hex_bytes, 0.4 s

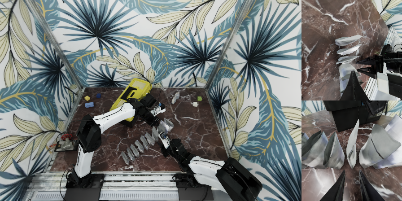R 70 843 328, -54 53 65, 77 0 63, 32. L 45 750 404, 55 83 -7, 52 -40 -76, 0. Camera 894, 0 78 62, 100 0 0

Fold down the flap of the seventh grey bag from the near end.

8228058DF80783F7FEA4D7D87F48178057DA7F1FFF
